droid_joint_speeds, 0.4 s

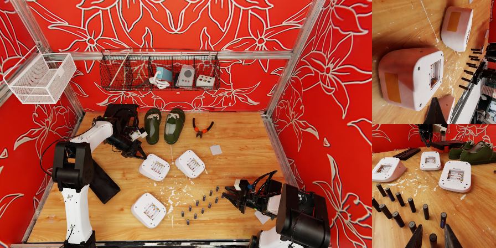R joints -22 88 15 2 -76 -68, 225 -219 66, 44 87 -23, 89 -46 -2, 26. L joints -5 125 98 -71 45 19, 380 147 94, -15 -70 -70, -30 -64 70, 0. Camera -110 -45 873, 67 0 -75, 0 -100 0

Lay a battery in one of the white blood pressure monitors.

[0.00, 0.21, -0.03, 0.24, 0.00, -0.01, 0.73, 0.00, 0.00, 0.00, 0.00, 0.00, 0.00, 1.00]
